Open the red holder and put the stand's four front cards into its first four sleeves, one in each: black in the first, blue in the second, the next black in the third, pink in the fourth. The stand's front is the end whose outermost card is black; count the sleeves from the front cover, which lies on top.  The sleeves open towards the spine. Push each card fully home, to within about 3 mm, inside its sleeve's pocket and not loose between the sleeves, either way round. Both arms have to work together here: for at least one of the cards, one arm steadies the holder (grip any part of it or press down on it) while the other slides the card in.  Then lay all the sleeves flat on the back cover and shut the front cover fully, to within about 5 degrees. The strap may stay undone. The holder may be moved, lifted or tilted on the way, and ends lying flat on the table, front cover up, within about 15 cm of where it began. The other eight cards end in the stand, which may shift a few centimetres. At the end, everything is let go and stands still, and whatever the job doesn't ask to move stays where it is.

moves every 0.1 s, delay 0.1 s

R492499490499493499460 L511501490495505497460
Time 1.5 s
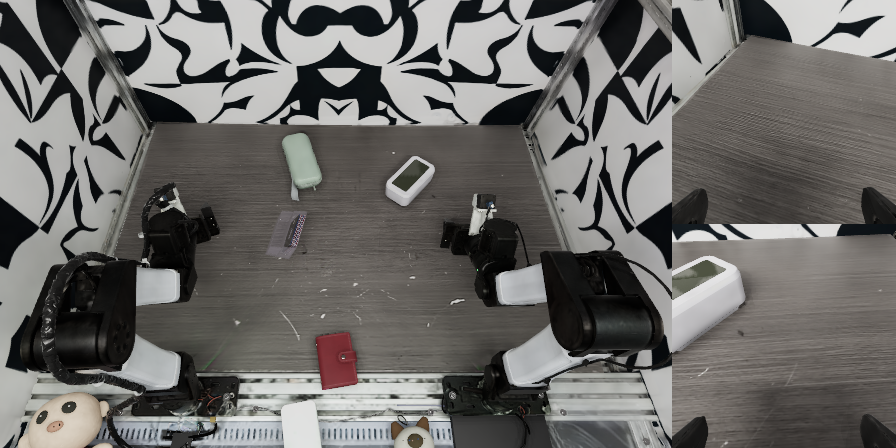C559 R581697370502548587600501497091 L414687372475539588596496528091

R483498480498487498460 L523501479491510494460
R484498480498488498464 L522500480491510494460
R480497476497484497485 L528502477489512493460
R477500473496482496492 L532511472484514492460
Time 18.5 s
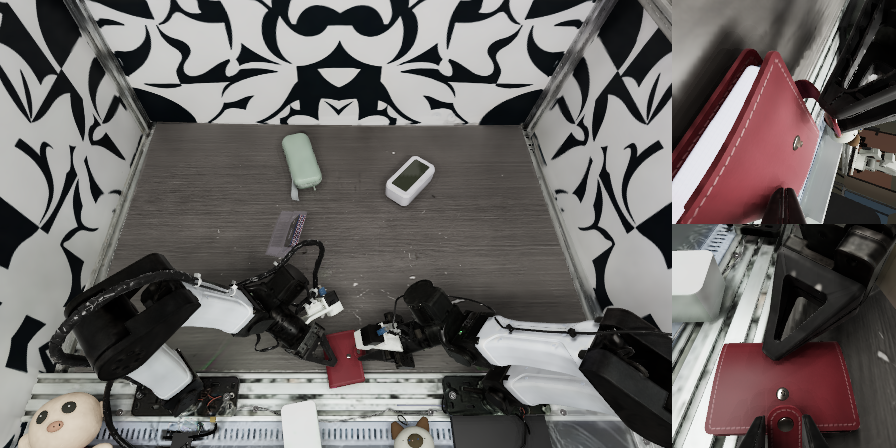C559 R514700295419557487484499599021 L501703290574550454542413473000

R503506498498501497500 L467544497500492527500
R503506498498501497500 L467544497500492527500
R503505498498501497500 L467544497500492527500
R503504498498501497509 L467544497500492527500
R502502499 L467544497500492527500
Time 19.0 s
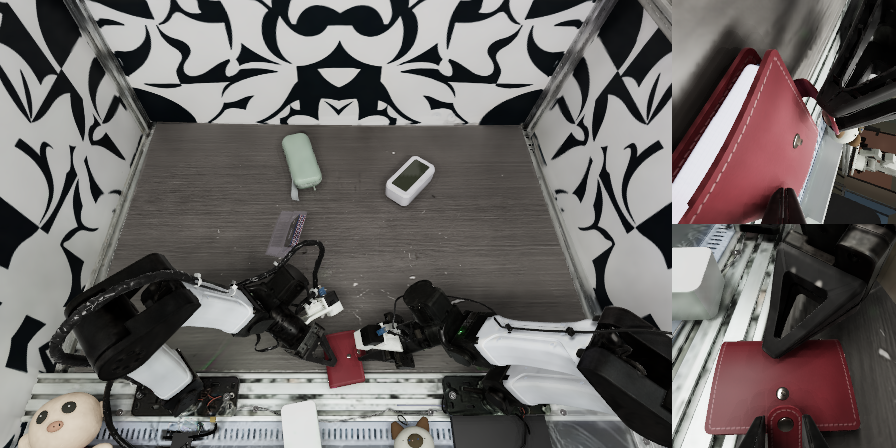C559 R515701295420558487484500599021 L501703290574550455542413473000

R503500499 L467544497500492527500
R502498499 L467543497500492526500
R504497499 L467543497500492526500
R506498499 L467543497500492526500
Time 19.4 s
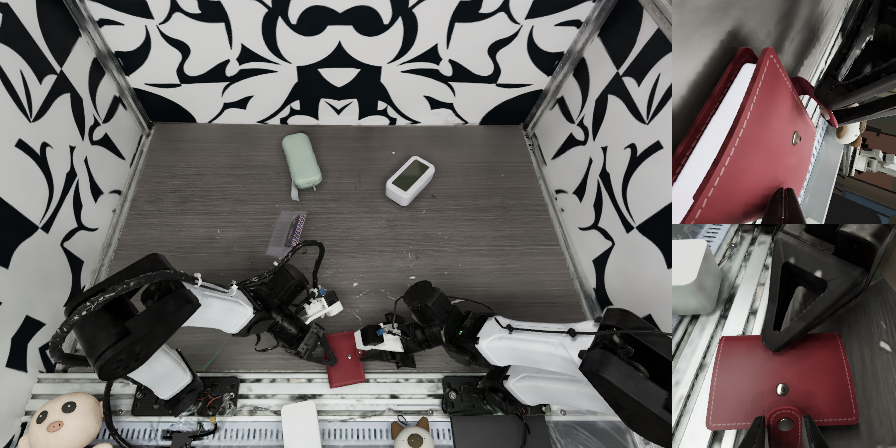C559 R516701295421560488485501599021 L501703290574550455542414473000

R507499499 L467543497500492526500
R508500499 L467543497500492526500
R505500499 L467543497500492526500
R503499499 L467543497499492526500
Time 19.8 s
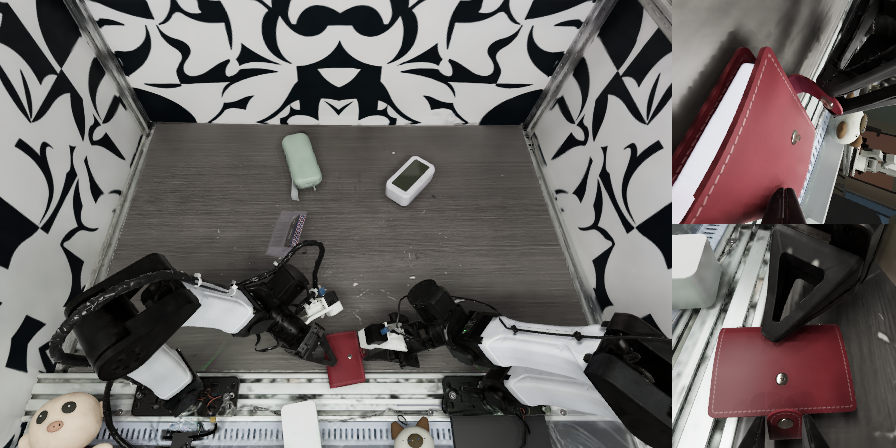C559 R518702295421560488486501599021 L501703290574551455542414472000

R501498498 L468543497499492526500
R500497498 L468543496499492526500
R499497498 L468543496499492526500
R499496498500498502500 L467543497500492526500
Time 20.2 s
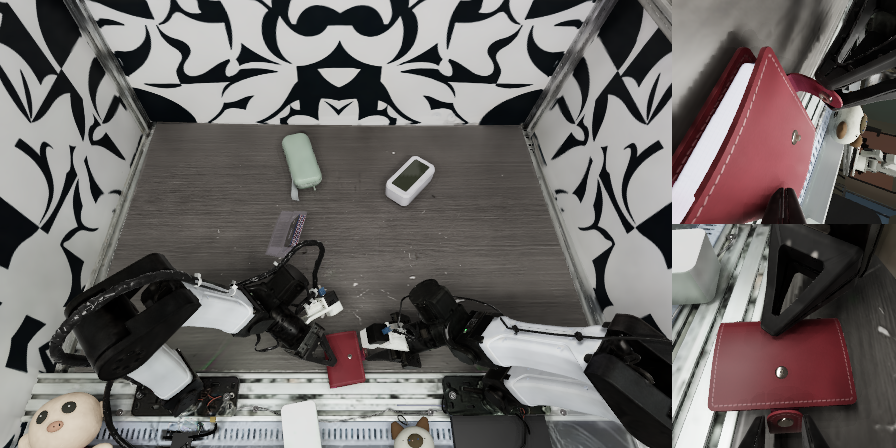C559 R519702295421560488486502599021 L501703290574551455542414472000

R498496498500498502500 L467543497499492526500
R498496498 L467543497499492526500
R498497498 L468543496500492526500
R498497498 L468543496499492526500
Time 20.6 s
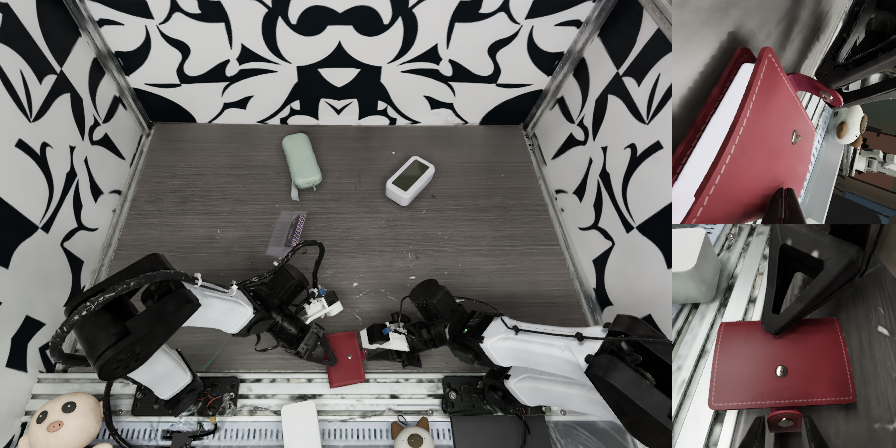C559 R519702295421560488486501599021 L501703290574551455542414472000

R498497498 L467543496499492526500
R499497498 L467543497500492526500
R499498498 L468543497500492526500
R499498498 L467543497499492526500
R499498499 L467543497499492526500
L468543496499492526500
R499499499 L468543496499492526500
